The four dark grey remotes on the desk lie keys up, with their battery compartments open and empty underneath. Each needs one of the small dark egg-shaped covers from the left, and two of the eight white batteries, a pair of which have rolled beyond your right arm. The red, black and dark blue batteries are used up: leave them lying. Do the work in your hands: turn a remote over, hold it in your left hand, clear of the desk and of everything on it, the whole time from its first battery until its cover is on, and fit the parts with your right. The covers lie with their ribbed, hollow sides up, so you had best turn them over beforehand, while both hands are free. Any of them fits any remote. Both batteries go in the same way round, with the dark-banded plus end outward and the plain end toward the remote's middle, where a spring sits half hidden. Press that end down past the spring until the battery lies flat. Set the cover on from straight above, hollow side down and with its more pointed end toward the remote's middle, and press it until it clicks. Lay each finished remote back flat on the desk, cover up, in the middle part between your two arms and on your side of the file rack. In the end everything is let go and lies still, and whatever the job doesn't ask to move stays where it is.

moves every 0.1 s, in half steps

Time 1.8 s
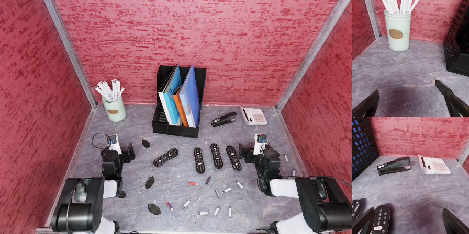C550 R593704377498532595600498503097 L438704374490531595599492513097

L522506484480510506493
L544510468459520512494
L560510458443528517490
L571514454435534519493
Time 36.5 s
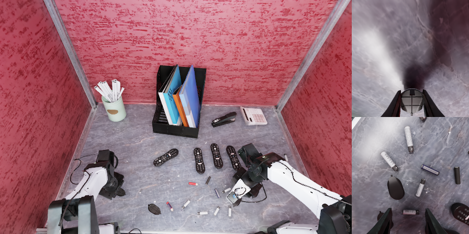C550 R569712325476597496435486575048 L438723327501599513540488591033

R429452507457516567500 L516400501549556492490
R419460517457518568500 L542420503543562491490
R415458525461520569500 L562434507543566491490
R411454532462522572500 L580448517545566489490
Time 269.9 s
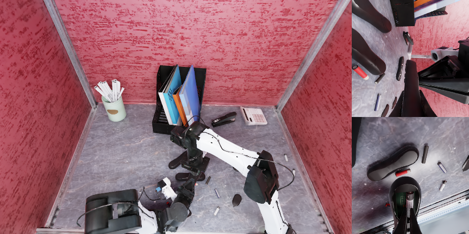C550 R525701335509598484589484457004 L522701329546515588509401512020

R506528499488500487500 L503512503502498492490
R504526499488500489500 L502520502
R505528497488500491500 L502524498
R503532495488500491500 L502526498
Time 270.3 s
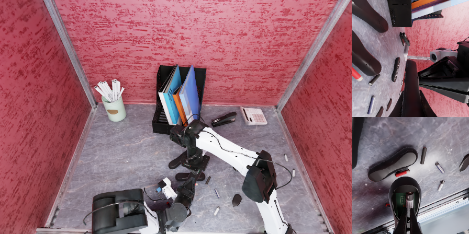C550 R525699336511598484589483457004 L522700330545511589504401511020

R503534495487500493500 L501528496497504505490
R503534495487500493500 L498528498496504507490
R501536494487500493500 L499530496496504507490
R502536492487500493500 L501530496496504507490
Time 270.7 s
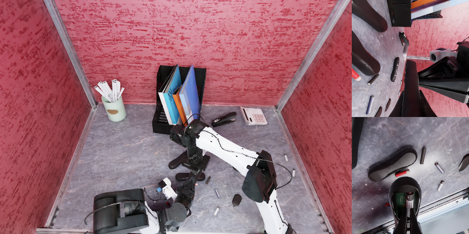C550 R525699336511598484589483457004 L522700330545511589503401510020

R501536494487500493500 L501530496496504507490
R501532494489500494500 L499524496496504507490
R501520494493500496500 L499514496497504505490
R499512496 L497506497
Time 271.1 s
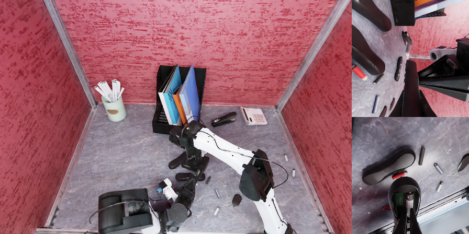C550 R526702336515597481588479458004 L523703330546513588506401511020

R498512498 L497506497
R497512497 L497506497
R497510497 L494506499
R496508499 L496502499
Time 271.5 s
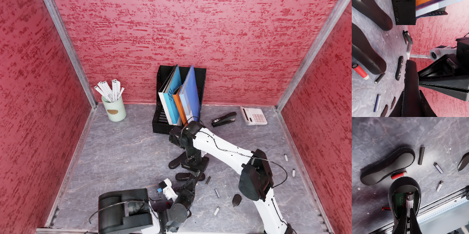C550 R526703336515597480588478458004 L523704329547514587506401512020

R498506500 L496502499
R498504500
R498504500
hold
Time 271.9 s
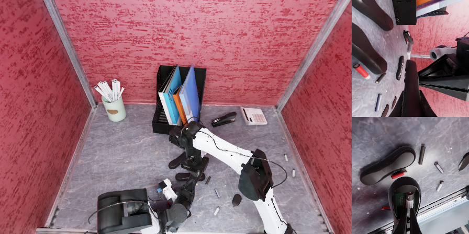C550 R525703335515597479588478458004 L522704329547514587507401512020

hold
hold
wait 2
R502490502 L500500502
R501480504 L500502502
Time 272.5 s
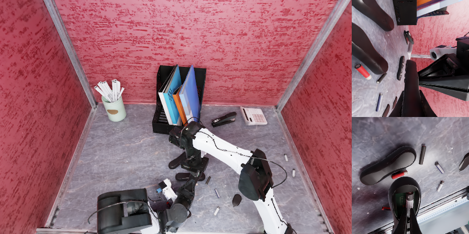C550 R525704335515597479588478458004 L522704329547515587508401512020

R503452507506502509500 L500500502
R505426507512502521500
R505422507516504532500
R505418507522504540500 L500506500
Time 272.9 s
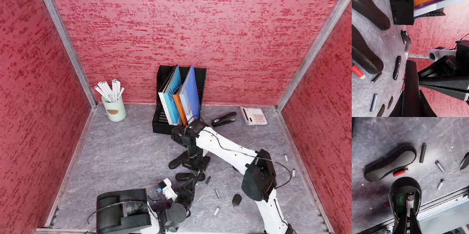C550 R526700336508598480589484457004 L523701329547511588502401511020

R526424473531506525500 L470518535499486506490
R546432436535508508500 L443530568497472512490
R564460409539512492500 L413536594494460517490
R585486377529516478505 L381542616494444519490
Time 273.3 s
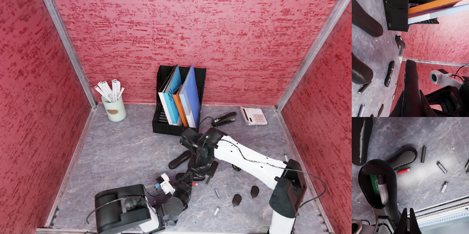C550 R530697328500600497589498454004 L516698339538507592495401509020

R585526379526518473510 L383546600492448521490
R567542426541524480509 L416552560489468522490
R550554457550526488510 L446556533487482524490
R541558472555526493507 L458558524485488523490
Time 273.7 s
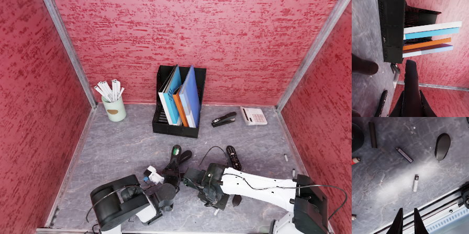C550 R543711308519598505586486451017 L503696351518504598491401506020

R524548485553524499510 L470560516484492525490
R511536498551522503507 L478560508482496525490
R499516512543520509500 L487562501482498525490
R497508516537516508500 L492562498482500525490
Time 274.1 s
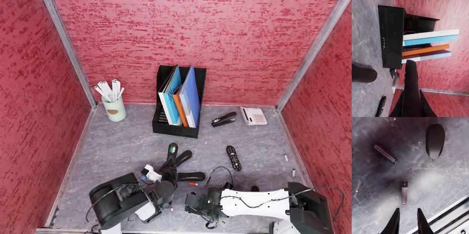C550 R547722303524595519582491444025 L500696353514504599491401506020

R496498518529514506500 L495560497482500525490
R497490516523510505500 L495562497482502525490
R498480518520508504500 L495562497482502525490
R501476516516504503500 L495562497482502525490
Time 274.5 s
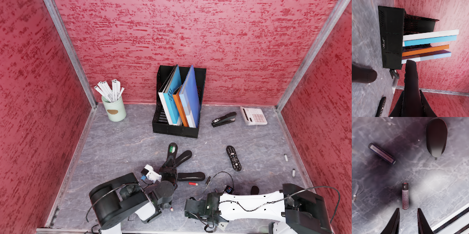C550 R547724303523594524580495440025 L500696353514505599491401506020

R501474516514504503500 L495560497482502525490
R503474515514502501500 L495556495485502523490
R503472513514502501500 L495546495488502520490
R505472513512502501500 L497536495491502514490
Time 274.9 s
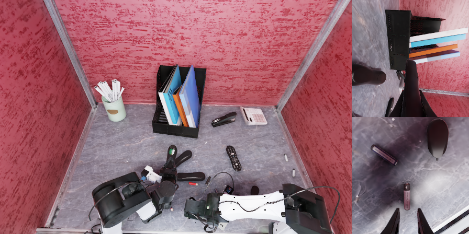C550 R547724303523594526580497440025 L499701353513510599498401510020

R504474511510502500500 L497524495494500511490
R504476509508502502500 L497512497496500507490
R501480506 L498504498
R497486503
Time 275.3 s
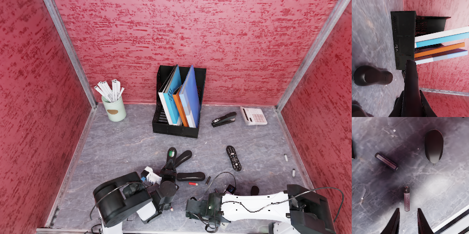C550 R548722305524593529579499439025 L499704352513514598502401513020

R494494501 L500496500
R494498499 L500494500
R496500499 L500494500
L500494500
